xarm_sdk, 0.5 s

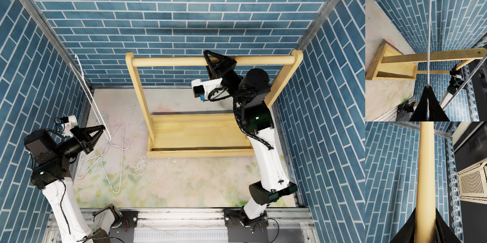R 463 -86 567, 78 62 13, -20 5 98, 27. L 297 292 380, 72 -67 -21, 10 -20 97, 3. Camera 0 0 1038, 44 -1 -90, -1 -100 1
right.set_servo_cartesian([462.5, -85.7, 567.3, 82.5, 9.4, 127.2])
right.set_gripper_position(246)
left.set_servo_cartesian([297.4, 291.8, 379.9, 102.2, -4.1, 46.1])
left.set_gripper_position(30)

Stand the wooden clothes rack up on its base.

right.set_servo_cartesian([456.6, -102.5, 575.2, 71.7, 11.7, 121.5])
right.set_gripper_position(0)
left.set_servo_cartesian([297.6, 291.8, 379.8, 102.2, -4.1, 46.1])
left.set_gripper_position(0)
